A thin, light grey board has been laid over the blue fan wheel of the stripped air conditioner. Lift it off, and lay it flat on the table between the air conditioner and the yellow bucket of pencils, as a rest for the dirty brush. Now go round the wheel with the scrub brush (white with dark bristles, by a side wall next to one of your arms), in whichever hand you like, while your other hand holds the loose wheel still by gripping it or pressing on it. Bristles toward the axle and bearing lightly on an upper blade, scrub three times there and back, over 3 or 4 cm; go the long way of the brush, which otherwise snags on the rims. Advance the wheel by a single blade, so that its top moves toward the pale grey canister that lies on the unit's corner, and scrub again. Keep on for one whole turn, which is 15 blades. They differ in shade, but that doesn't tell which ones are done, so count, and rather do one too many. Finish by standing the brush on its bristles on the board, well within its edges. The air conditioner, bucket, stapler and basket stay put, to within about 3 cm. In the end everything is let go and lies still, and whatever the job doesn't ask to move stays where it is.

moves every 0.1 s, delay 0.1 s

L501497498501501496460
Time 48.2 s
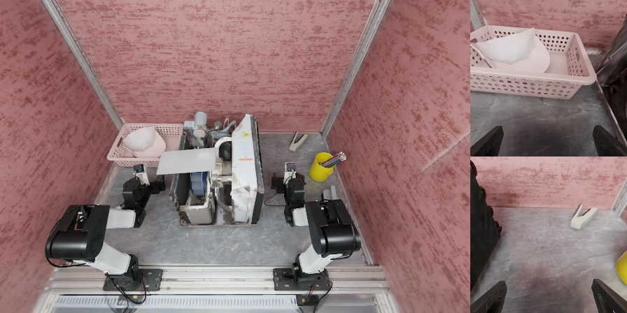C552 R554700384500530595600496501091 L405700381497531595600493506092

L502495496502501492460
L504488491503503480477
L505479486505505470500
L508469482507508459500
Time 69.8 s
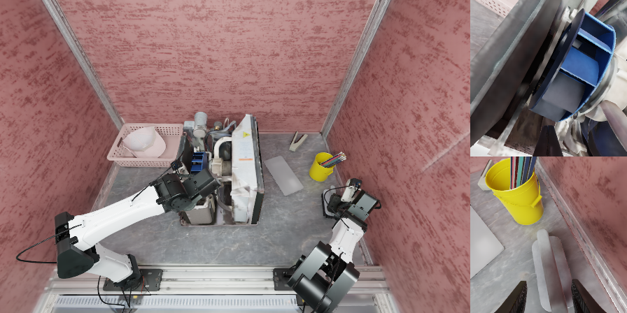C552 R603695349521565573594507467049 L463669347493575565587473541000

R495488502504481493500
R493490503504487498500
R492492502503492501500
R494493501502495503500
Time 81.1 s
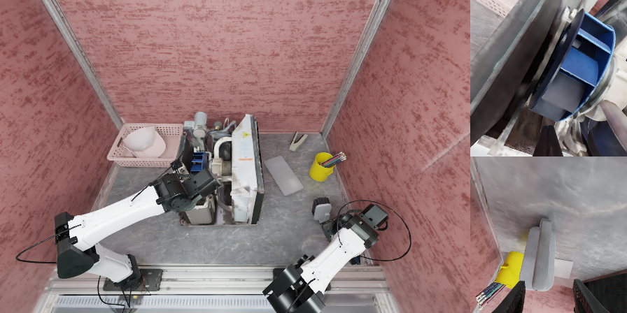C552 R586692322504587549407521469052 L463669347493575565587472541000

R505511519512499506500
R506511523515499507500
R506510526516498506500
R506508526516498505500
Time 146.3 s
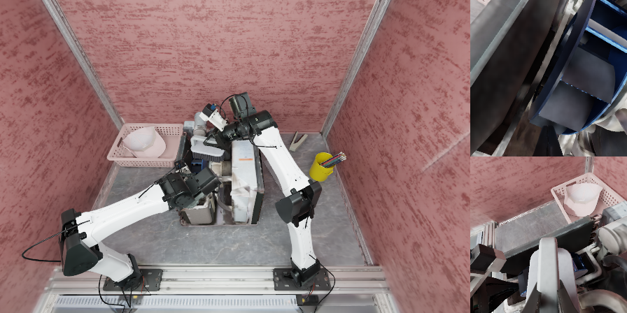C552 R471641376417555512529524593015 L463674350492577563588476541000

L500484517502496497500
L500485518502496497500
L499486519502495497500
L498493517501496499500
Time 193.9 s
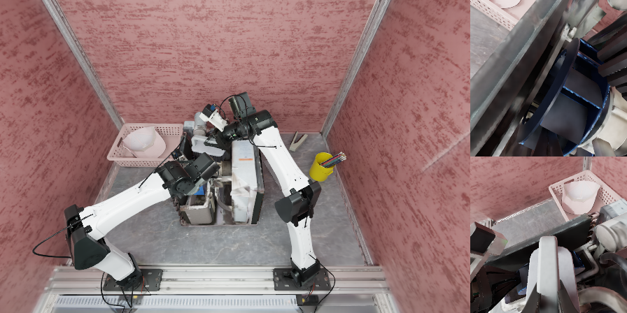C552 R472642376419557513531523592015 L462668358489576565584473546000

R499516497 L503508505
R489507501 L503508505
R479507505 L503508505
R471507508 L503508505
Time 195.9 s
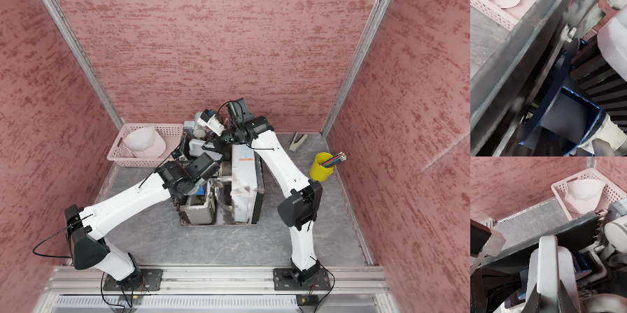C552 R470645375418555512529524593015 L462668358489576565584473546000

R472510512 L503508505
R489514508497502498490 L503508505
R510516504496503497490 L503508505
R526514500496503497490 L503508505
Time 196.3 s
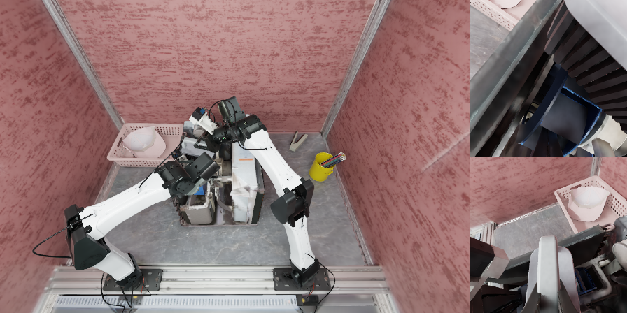C552 R463645375417554510526523594015 L462668358489576565584473546000

R534505498498503498490 L503508505
R528493500498503498490 L503508505
R518482503 L503508505
R508484503 L503504504500500499500
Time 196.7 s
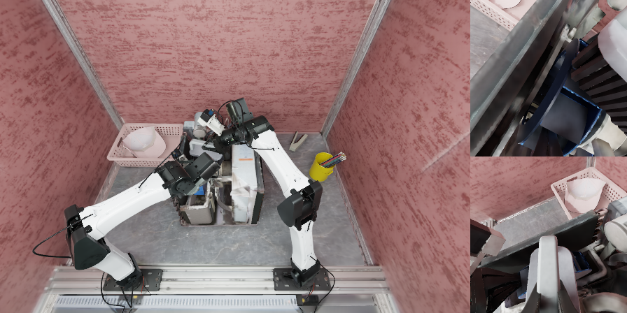C552 R470644375418556512530524592015 L462668358489575565584473546000

R504497503 L504501503501500498500
R504518503494500497490 L504498501
R503524506493500496490 L504496500502501497500
R502521507495500497490 L504496500501501497500
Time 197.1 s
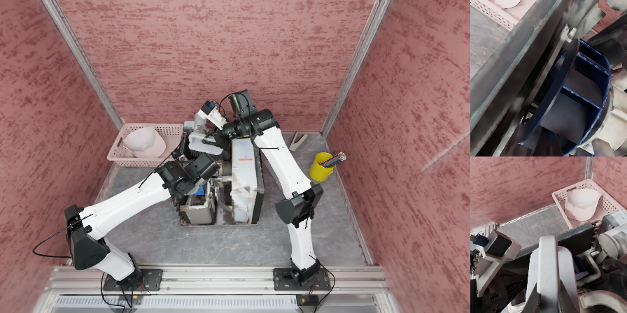C552 R471636374417554514529521593015 L462668358489575565584473546000

R502520508495500497490 L504496500501501497500
R502515507496500498490 L504496500501501497500
R502508504 L504496500501501497500
L504496500501501497500
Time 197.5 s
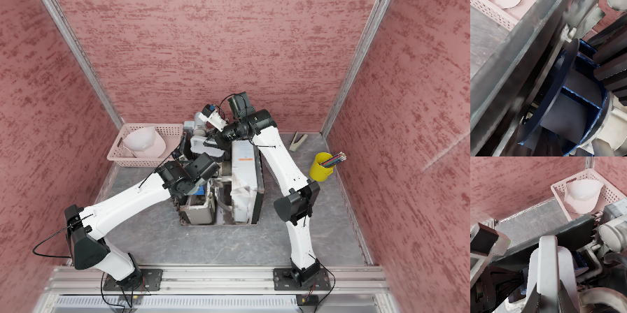C552 R472642376419557511530525592015 L462668358489575565584473546000

R499494499 L504496500501501497500
R499493498 L504496500501501497500
R499495499 L503497500501501497500
L502498499
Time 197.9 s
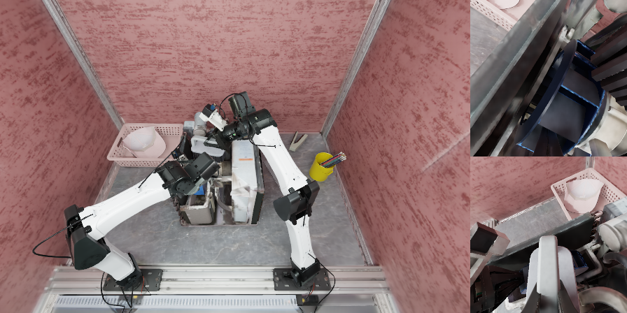C552 R472641376418557511529525592015 L462667359490575565584471546000

L500499498
L498500496
L496500496
L496501496
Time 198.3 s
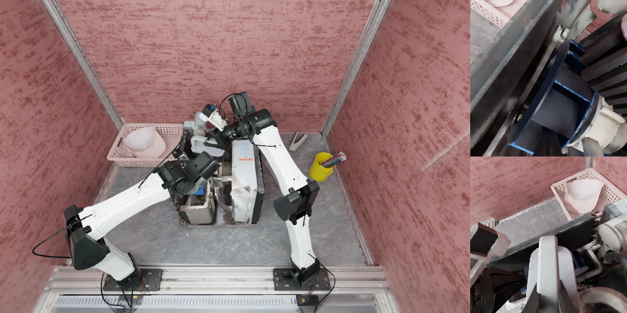C552 R472641376418557511529525592015 L464667359493574566583468545000

L496501496
L497502497
L498502498
L498502499
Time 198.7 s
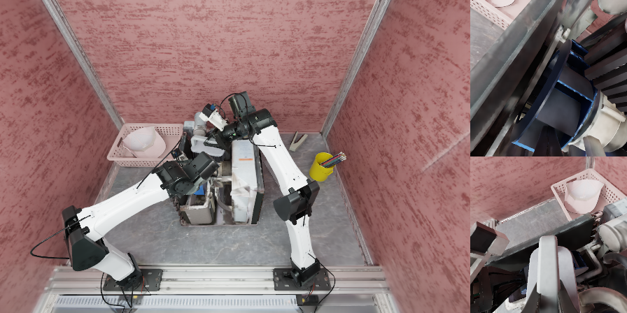C552 R472641376418556511529525592015 L463667358492575566584469545000

hold
hold
hold
hold
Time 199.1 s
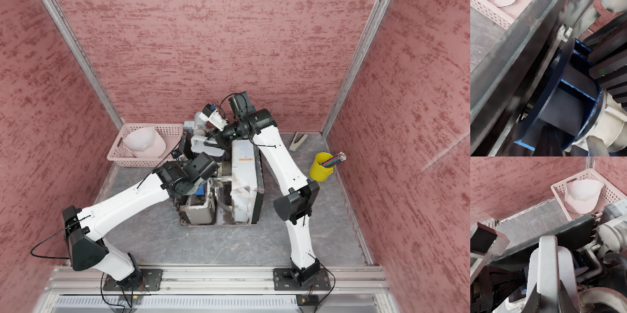C552 R472641376418556511529525592015 L462667358492575565584470545000

hold
L500497498
R499501501 L500494495501501499500
L501491492502502498500
L500488491503502497500
L501489489503503497500
L502491488502503497500
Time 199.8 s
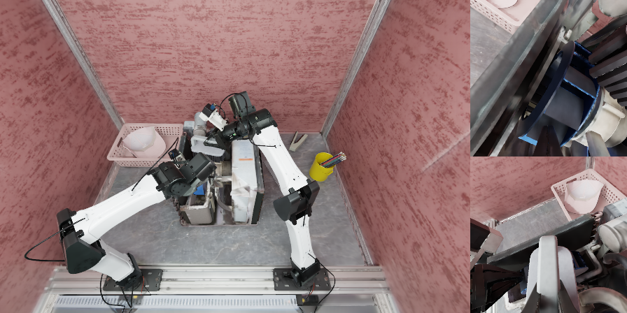C552 R472641376418556511529525592015 L461665356494574567584468544000

L503502484500505500500
L504511480499506503500
L504522481496506506500
L504526485496505507500
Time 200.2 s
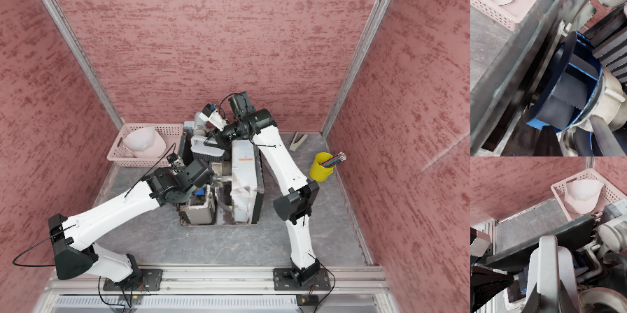C552 R472641376418556511529525592015 L462667350496575566587470540000

L503521495497501506500
L503515503498499504500
L505509509499498503500
L504509512499497502500
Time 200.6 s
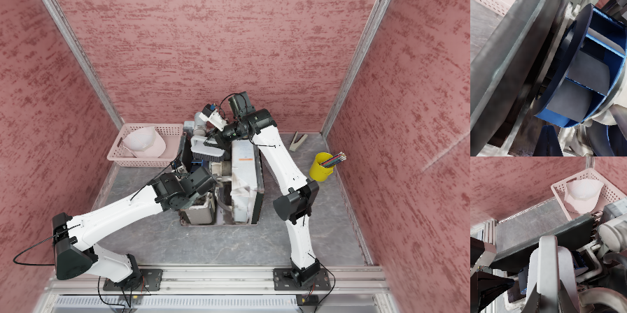C552 R472641376418557511529525592015 L461672348493577563589476539000

L505502514500497501500
L504495516502496498500
L505488517503496496500
L504485517504496496500
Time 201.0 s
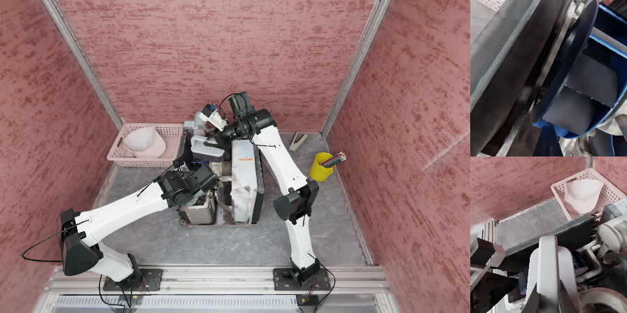C552 R472641376418556511529525592015 L461673351491578562588477542000

L505485518504496496500
L505486519504496496500
L504492519503496498500
L504497518501496499500
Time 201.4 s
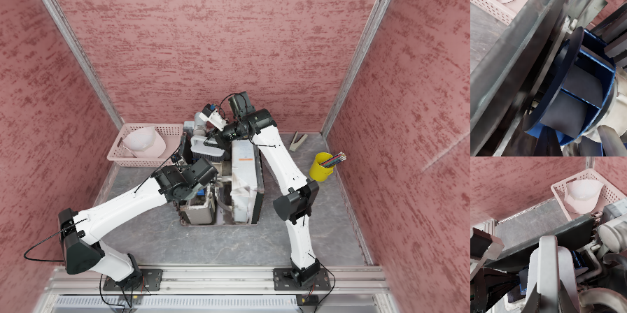C552 R472641376418556511529525592015 L461668355492576564585472544000

L504504515500497501500
L503507512499497502500
L503507508
L502506508
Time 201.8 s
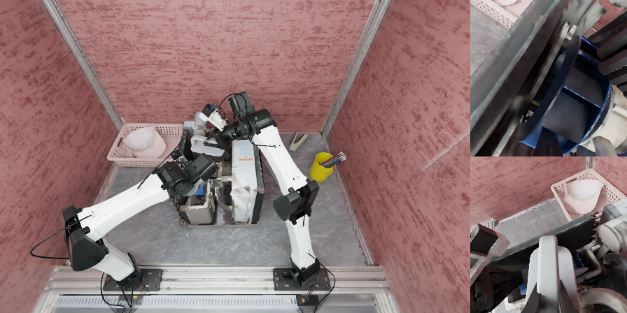C552 R472641376418556511529525592015 L462668357490576564584472546000

L502506508
L503506508
L502506508
L502506508
L502506507
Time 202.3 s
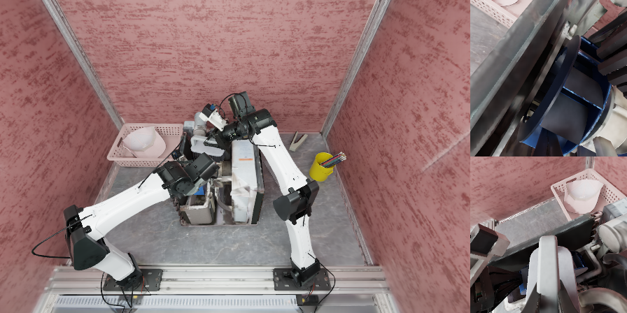C552 R472641376418556511529525592015 L462668357490576564585473546000

L502506507
L502506507
L502507507
L502507507
L502506507
L502507507
R501506498 L502506507
R501513497 L502506507
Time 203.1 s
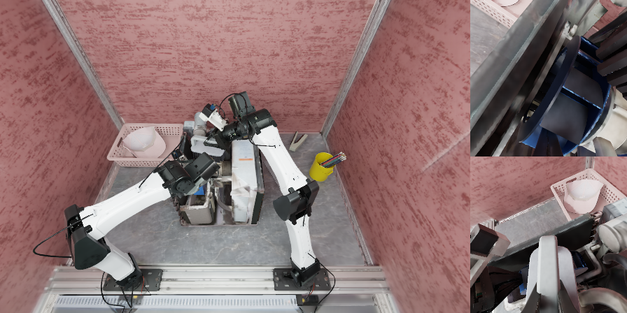C552 R472642376418556511529525592015 L462668358489577563585473546000

R501517496 L502507507
R502508494503500501490 L503506506
R492505496 L502507506
R482505500 L502507506
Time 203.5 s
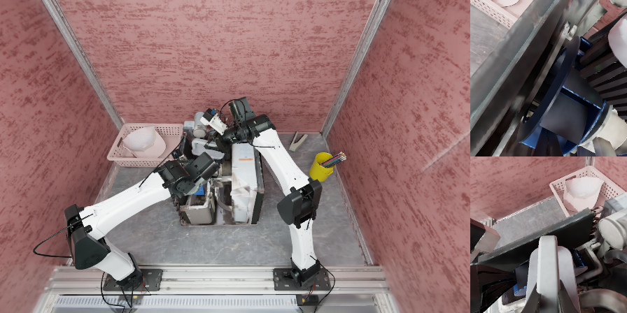C552 R472646377418556512529524593015 L462668358489576564585473546000

R473505503 L502507506
R469505506 L502507506
R488507501 L502507506
R510505495497501498490 L502507506
